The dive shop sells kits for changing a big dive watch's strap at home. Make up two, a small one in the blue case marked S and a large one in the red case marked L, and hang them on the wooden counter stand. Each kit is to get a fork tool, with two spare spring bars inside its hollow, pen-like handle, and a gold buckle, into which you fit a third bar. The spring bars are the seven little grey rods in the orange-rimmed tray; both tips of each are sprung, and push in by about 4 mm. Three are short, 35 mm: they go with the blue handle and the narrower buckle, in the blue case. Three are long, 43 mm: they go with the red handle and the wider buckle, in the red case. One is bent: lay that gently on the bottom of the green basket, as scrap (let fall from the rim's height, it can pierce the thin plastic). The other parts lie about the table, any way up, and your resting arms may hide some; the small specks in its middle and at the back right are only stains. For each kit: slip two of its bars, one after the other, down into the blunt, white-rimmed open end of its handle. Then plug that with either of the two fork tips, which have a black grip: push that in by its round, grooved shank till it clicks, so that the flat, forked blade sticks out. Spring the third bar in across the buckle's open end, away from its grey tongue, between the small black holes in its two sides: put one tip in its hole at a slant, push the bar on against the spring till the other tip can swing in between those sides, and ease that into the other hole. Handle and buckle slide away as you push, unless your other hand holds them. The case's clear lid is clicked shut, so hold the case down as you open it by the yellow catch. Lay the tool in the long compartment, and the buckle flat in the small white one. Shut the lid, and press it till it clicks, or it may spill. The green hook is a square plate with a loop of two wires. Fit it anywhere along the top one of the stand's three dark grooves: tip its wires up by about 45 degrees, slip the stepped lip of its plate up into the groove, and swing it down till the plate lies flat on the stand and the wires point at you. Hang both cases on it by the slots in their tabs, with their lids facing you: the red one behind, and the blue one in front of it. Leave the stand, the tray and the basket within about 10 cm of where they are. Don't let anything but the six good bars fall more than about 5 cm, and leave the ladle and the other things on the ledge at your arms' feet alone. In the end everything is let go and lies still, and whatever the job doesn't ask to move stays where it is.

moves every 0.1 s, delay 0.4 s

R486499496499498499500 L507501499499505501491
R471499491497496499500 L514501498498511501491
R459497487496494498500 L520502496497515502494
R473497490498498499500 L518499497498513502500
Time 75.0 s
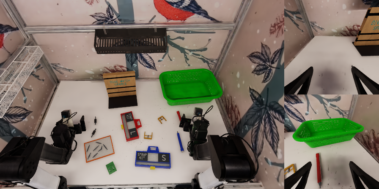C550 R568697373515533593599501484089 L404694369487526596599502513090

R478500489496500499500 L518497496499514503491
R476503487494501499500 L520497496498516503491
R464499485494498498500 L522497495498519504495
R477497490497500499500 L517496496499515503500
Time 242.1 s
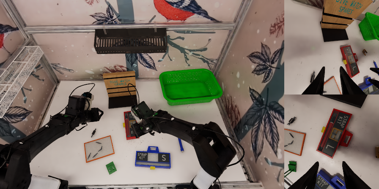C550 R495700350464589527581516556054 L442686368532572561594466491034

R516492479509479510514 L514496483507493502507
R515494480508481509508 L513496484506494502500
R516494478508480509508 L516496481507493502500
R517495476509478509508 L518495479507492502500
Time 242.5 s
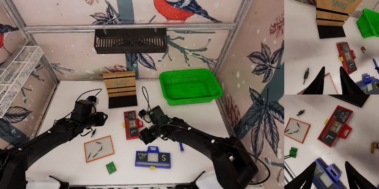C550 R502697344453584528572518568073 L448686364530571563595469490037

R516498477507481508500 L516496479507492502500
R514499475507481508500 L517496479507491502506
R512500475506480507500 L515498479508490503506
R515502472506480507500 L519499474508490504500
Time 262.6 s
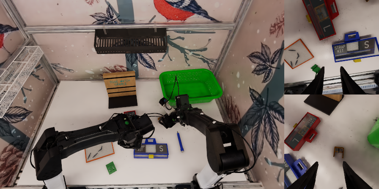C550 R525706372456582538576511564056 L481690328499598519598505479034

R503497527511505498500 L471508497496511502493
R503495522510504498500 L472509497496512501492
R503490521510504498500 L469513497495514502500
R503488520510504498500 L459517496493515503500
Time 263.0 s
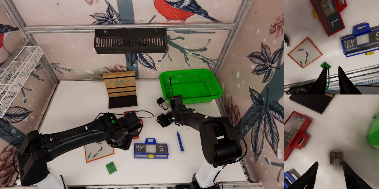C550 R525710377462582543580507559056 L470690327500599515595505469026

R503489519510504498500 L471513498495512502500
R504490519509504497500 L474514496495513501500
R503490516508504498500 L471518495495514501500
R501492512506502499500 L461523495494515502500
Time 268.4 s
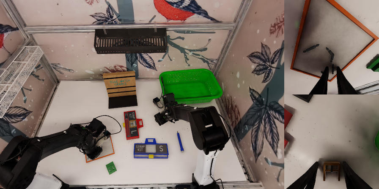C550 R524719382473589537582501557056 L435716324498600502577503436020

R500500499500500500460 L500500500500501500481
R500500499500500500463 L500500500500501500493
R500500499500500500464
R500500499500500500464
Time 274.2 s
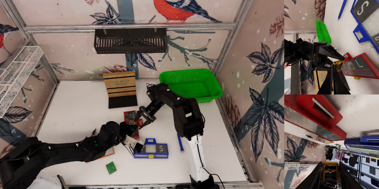C550 R489696355434559453570525433037 L490685348567539562473592471004

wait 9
L500500503
L501502505
L502504507
L503505507
L504505507
L504505506
L503504506
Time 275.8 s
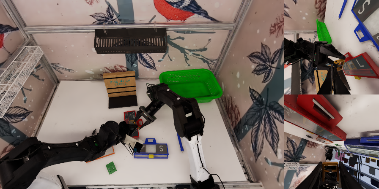C550 R489697355434559453570525433037 L490685349567539563473592471004

L503503505
L503503505
L504503503
L504503503
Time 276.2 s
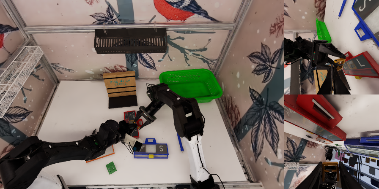C550 R489697355434559453570525433037 L489685351567539563473592471004

L504503503
L504503503
L504503503
R499498499 L503502502
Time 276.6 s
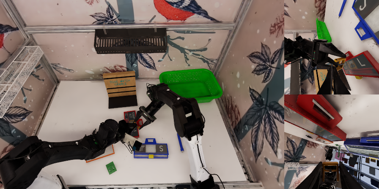C550 R489697355434559454570525433037 L489685351568539563473592471004

R498497498 L502501501
R496497497
R496497497
R497497497
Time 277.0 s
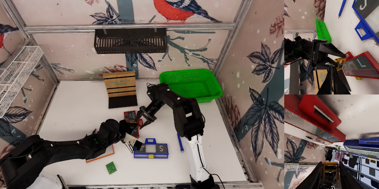C550 R490697355435561455570526433037 L490686352568539563473592471004

R497497497 L502500499
R497497497 L502499497500499500497
R497497497 L503499496
R497497498 L503498495
R497497498 L502499497
R497497498 L502500498
R497498498 L502500498
R497498498 L502499498
R497498498 L502500498
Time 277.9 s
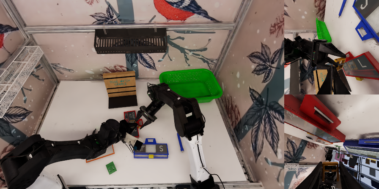C550 R490697355435561454570525433037 L490686352567539563473592472004

R497498498 L502500498
R497498498 L502500498
R497498498 L501500498
R497498498 L502500498
R497498498 L502500497
R497498498 L500501495499497501497
R497498498 L498502493498495503497
R497498498 L497502492498495504497
R498498499 L499499493498496501497
L500497495499497499497
R506504507502501498490 L498499496499497499497
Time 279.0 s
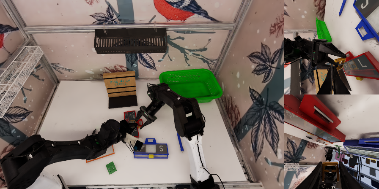C550 R490697355435560454570525433037 L490686352566539565473592472004

R510506511504502497490 L498499496
R509506510504501497490 L498500496
R508506509504501497490 L498500496
R507506507504501497490 L498500496
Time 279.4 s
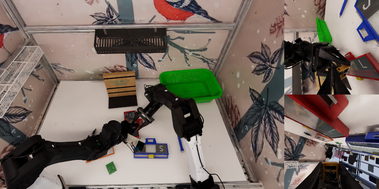C550 R486695352433556450570525434037 L491685351565538566473592472004

R504505505503500497490 L498500496
R502504502502499498490 L498500496
R501502501 L497500497
L497501498
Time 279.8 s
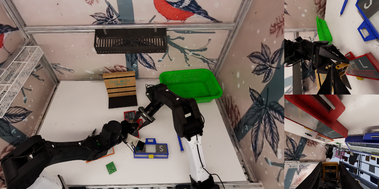C550 R488696354433557452570525433037 L491685351564538566474592472004

L496501498
L497502498
L498503498
L498505498
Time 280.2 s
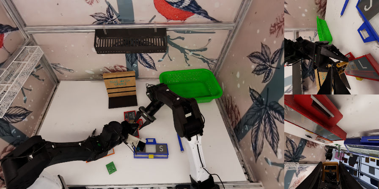C550 R489697354434559453570525434037 L492685351564538567475593472004

L498505498
R500501498 L499504499
R500501498
hold
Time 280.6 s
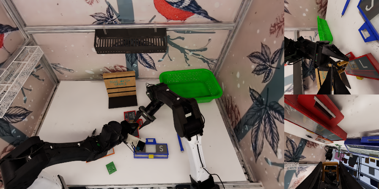C550 R489696355434559453570526434037 L491684350564538567475593471004

hold
hold
hold
hold
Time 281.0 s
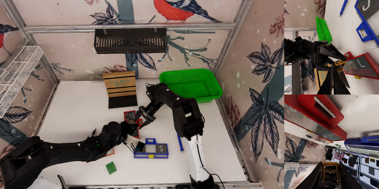C550 R489696354435559453571525434037 L491685350564539566474592471004

L501502500499503500497
L502504499497506500497
L502504500497506500497
L501503500498505500497
L499502503500502501497
L499502504501500502497
L498502504
L499502504
L499502504
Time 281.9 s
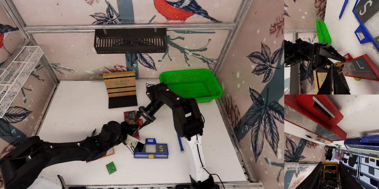C550 R489696354435559453571525434037 L491685349567540563474592470004

L499502503
L499502503
L499502503
L499502503
L499501503
L500501502
hold
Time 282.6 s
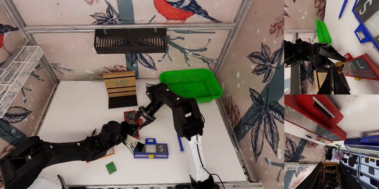C550 R489696354435559453571525434037 L491686349566540563473592471004

hold
L501498501
L501497501
L502497501
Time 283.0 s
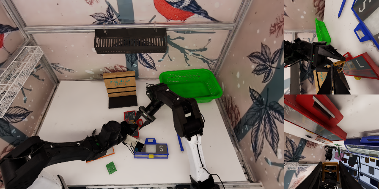C550 R489696354435559453571525434037 L491686350566541563472591471004

L501497501
L501498501
hold
hold
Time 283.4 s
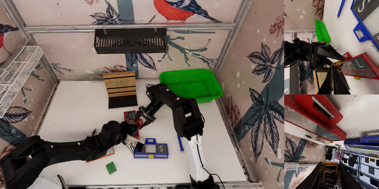C550 R489697354435559453571525434037 L491686350566541563472591470004

L500501501
L499502501
L498502502
L498501502
L499500501
L499500500
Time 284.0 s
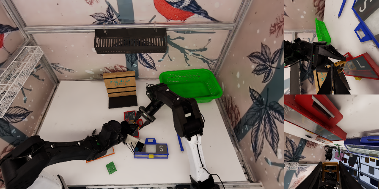C550 R489696354435559453571525434037 L491686350565541564472591470004

hold
hold
hold
hold
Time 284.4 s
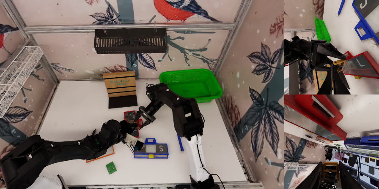C550 R489696354434559453570525434037 L490687351565541564472591470004

L499500501500501499497
L497499502499501498497
L495499504498501498497
L494499505
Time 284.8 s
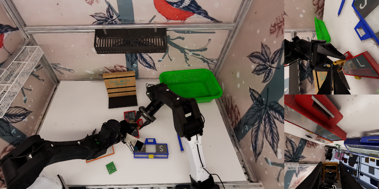C550 R489696354434559453570525434037 L490687351565541564472591470004

L495499503
L497499501
L497499501
L497499502
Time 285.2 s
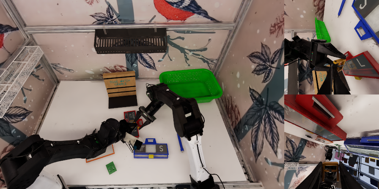C550 R489697354434559453570526434037 L489686352567541562473591469004

L497499502
L497499502
L497499502
L498499501
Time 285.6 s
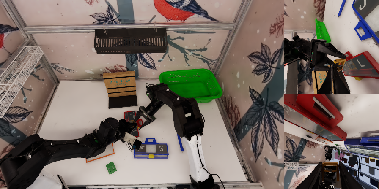C550 R489696354434559453570526434037 L489686352568541561473591469004

L498499501
L498499501
L498499501
L498499501
L498499500
L498499501
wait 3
L498501502502499502497
L496501503504499504497
L496501503507498507497
L496501503510497510497
L496501504512496512497
L496501504513496512497
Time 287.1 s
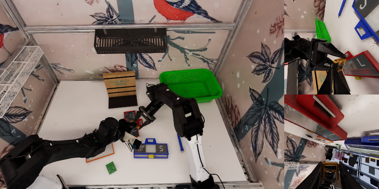C550 R489696354434558453570526433037 L489686352568541561473591469004

L497501504513496512497
R501502500 L497501503513496512497
R501502500 L497501504510496509497
R501503501 L497501504507496506497
